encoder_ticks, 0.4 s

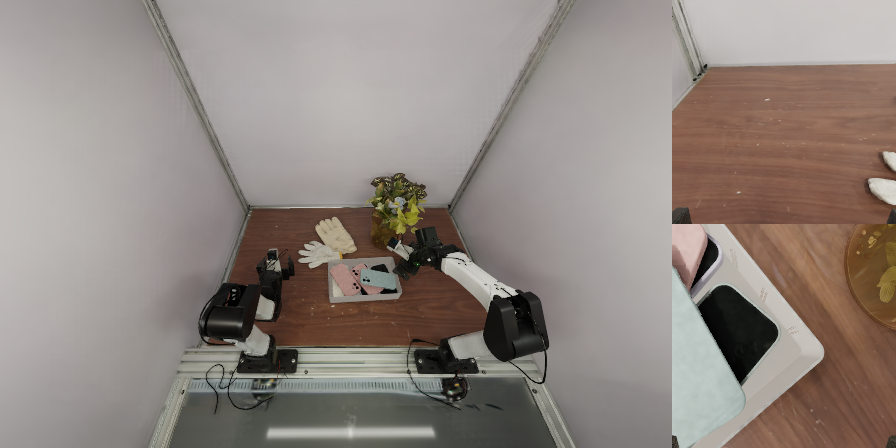R joints 11 82 56 -36 -13 -40, 331 -194 118, 40 31 -86, 79 -59 16, 94. L joints -4 90 9 69 -10 3, 356 317 105, 97 13 -20, 11 -99 -9, 94. Camera -132 59 893, 65 1 -76, 0 -100 -1
2179,2983,2689,1641,1903,1592,94,2006,3073,2155,2837,1929,2078,94

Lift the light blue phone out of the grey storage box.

2255,3106,2873,1397,1922,1484,94,2006,3073,2155,2837,1929,2078,94
